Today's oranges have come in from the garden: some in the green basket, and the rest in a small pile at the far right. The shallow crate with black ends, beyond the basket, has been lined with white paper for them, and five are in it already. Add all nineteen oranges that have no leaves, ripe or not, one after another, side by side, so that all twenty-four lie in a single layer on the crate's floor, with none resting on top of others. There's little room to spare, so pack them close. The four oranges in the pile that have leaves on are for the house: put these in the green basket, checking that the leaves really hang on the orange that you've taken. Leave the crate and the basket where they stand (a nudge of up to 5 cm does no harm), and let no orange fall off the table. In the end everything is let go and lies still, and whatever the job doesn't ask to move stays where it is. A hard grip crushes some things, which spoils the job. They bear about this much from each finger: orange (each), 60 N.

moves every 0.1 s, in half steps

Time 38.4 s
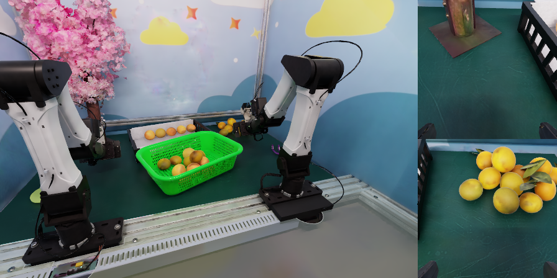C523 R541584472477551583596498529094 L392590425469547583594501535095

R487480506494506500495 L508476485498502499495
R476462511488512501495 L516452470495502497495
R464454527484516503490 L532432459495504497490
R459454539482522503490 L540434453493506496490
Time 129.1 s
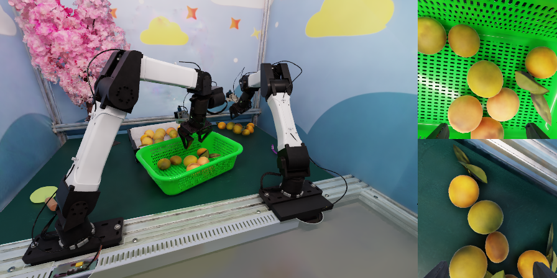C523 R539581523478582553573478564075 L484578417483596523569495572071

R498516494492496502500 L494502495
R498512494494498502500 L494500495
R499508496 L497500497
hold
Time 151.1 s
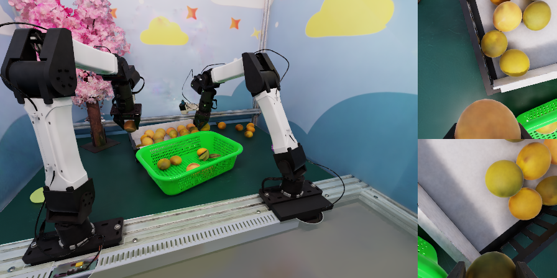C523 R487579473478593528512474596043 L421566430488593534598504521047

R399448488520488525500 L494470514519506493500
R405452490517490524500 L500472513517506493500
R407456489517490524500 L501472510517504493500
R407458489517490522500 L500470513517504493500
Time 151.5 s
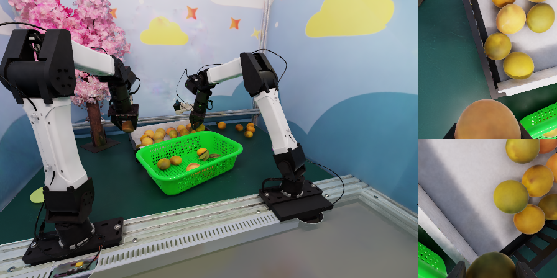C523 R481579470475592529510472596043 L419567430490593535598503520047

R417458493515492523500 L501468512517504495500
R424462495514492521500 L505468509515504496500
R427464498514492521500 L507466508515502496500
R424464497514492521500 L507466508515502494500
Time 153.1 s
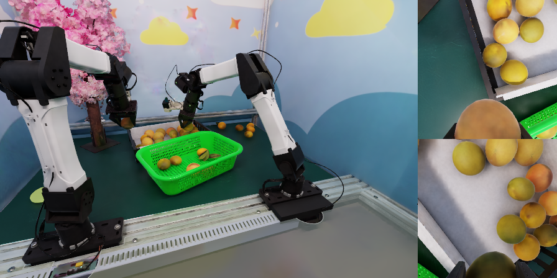C523 R468575467466588534507467594043 L419563432492591542598500519047

R493496504
hold
hold
hold
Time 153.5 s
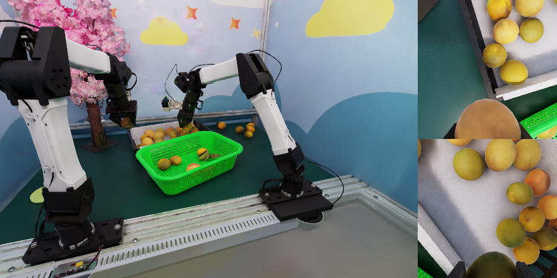C523 R467574467465587534507467594043 L419563432492591542598500519047

hold
R480512516
R459524533
R446538543
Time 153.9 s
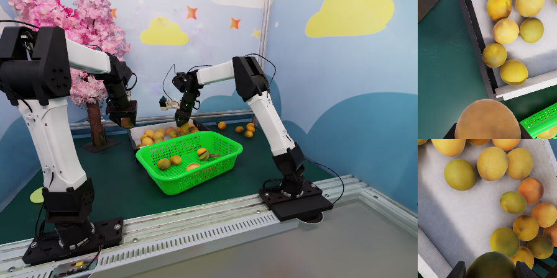C523 R461575472463586535508465593043 L419563432492591542598500519047

R450552537
R460564528496500493500
R465566523496500493500
R478564511496500495500
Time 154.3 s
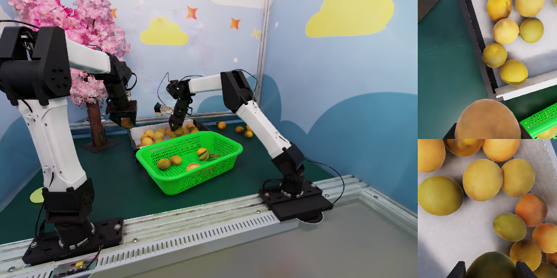C523 R453585479463586535509466593043 L419563432492591542598500519047

R486560502496500495500
R496558495
R497560497
R499564496
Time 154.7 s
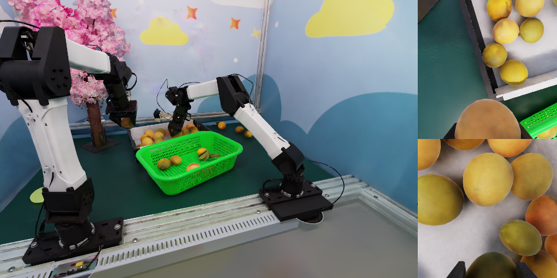C523 R452592479464587534509466594043 L419563432492591542598500519047

R500564494
R500552494
R506544492
R516530506
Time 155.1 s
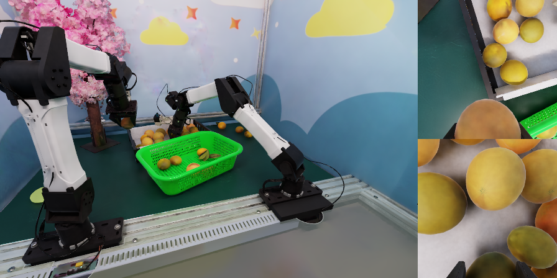C523 R451596479463586535509466594043 L419563432492591542598500519047

R528524517498500494500
R537522527498500494500
R543522533498500494500
R543522533498500492500
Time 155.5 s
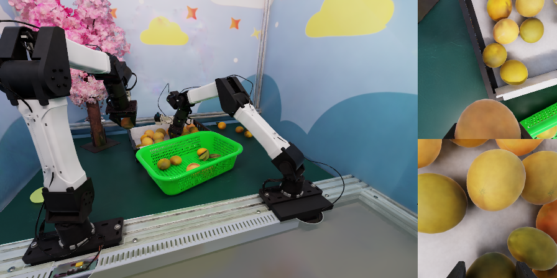C523 R451596480460586532508468595043 L419563432492591542598500519047

R542524531502502491500
R534526523503504489514 L517502516499514504500
R523528508502504487513 L536502531496528507500
R523528502500504487508 L546504545495538512500
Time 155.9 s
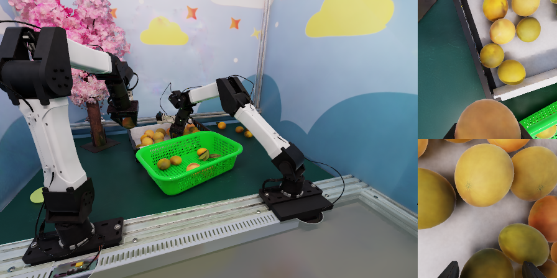C523 R452596482460585533508467594056 L421563434493591542599501514047

R520526496500502487500 L550508552496546514500
R522512489499502488500 L546512543494546514500
R525498485499502488500 L540512536494546514500
R533472476499502488500 L537510535496546514500
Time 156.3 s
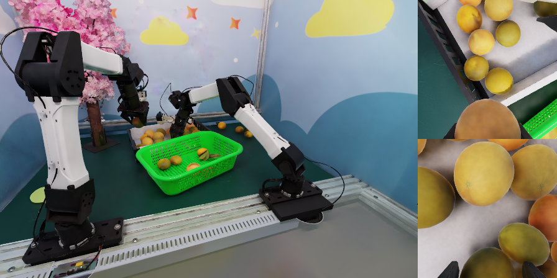C523 R453596482460586533508467594056 L427565440496591542600508494047

R538446466499502488500 L536510531496546514500
R539440468499502490500 L528508523496536509500
R546420472500506494500 L528508525496534509500
R559418474499510496500 L531510527496536509500
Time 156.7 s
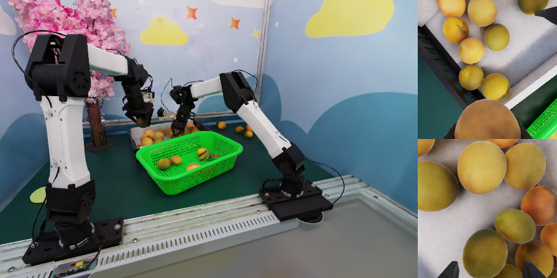C523 R456589480462586534509467594056 L431566443497591541597513478047

R582436482494514493500 L534512530496540509500
R596450495492516494500 L535516527496542509500
R607466509490520495513 L534516525496542509500
R613478517488522495513 L535514527496540509500
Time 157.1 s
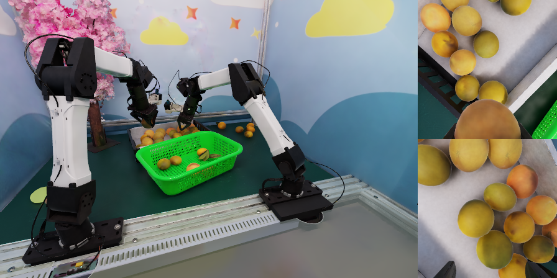C523 R467581481465587536516468593064 L435568447500591541591517462047

R611482516487522498507 L536512529498538509500
R603482510487520500500 L533514528498538509500
R598482509487520500500 L532516524498536507500
R596482508488520501500 L533514526498536507500
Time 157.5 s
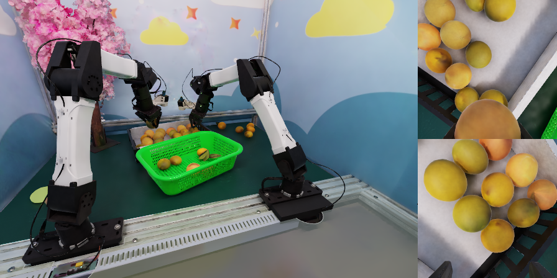C523 R482580487469588536528472592068 L438569450502592540583521448047

R595484510488520501500 L533514526498534507500
R598490509485522500500 L533514526500532506500
R596490510486522502500 L531516522497530505500
R596492508486522502500 L531516520497530505500
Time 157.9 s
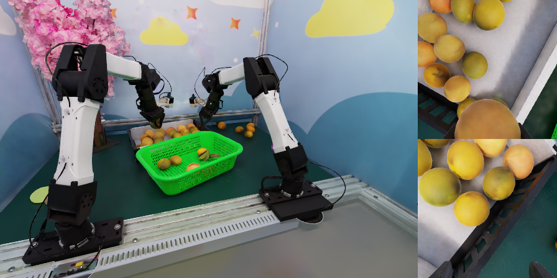C523 R496579493472589536539476589068 L441571453503591540575524439047

R595490506486522502500 L529514523499528504500
R593490506486522502500 L530516518497528505500
R592490507488522501500 L531514520497526503500
R592490509488522501500 L531514520499524502500
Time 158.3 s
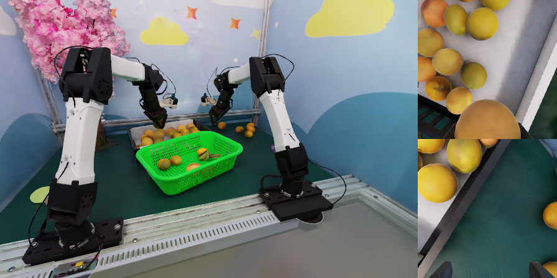C523 R510580498475590536551481584068 L444572456505591541568527432047

R590490509488522501500 L528516517497522503500
R589490512488522503500 L527518513497520503500
R585492515490522503500 L525516516496520501500
R585502515488520503500 L525516514496518501500
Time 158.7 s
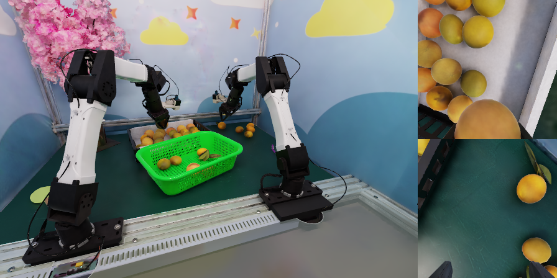C523 R524578504477590538562483577068 L446573458506591540562528427047

R585512513486520502500 L524514512496516501500
R585520513484518503500 L524516510496514501500
R558526500484512501500 L520514505496512499500
R551528496484510501500 L516514506496510499500
